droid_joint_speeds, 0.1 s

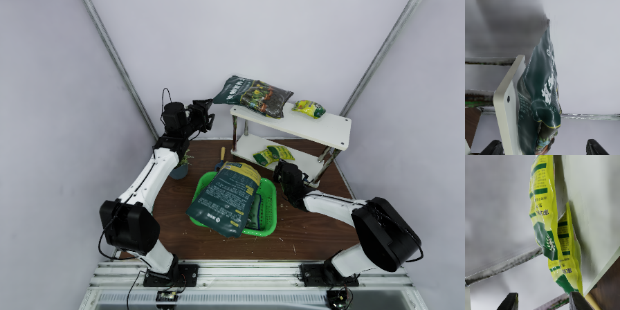R joints 28 93 44 28 26 114, 431 -167 151, 94 -2 -35, -33 26 -91, 38. L joints -10 97 94 3 21 -91, 516 151 413, 85 -53 -3, 4 1 100, 65. Camera -49 62 792, 65 0 -76, 0 -100 -1

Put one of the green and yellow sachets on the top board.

[-0.13, 0.34, 0.16, 0.17, -0.11, -0.05, 0.59, 0.00, 0.00, 0.00, 0.00, 0.00, 0.00, 0.31]
